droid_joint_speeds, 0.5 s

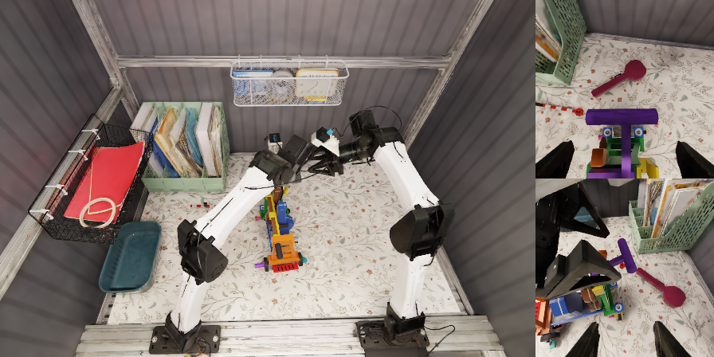R joints 10 120 127 -68 -55 -56, 438 -88 289, 11 86 -51, 99 -13 0, 46. L joints -43 120 130 -69 -32 -39, 421 31 267, 67 8 -74, 11 -99 -1, 88. Camera -107 67 894, 63 -1 -78, -2 -100 0

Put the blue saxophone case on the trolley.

[0.00, 0.00, 0.00, 0.00, 0.00, 0.00, 0.48, 0.04, 0.03, -0.06, 0.16, 0.02, 0.07, 0.00]
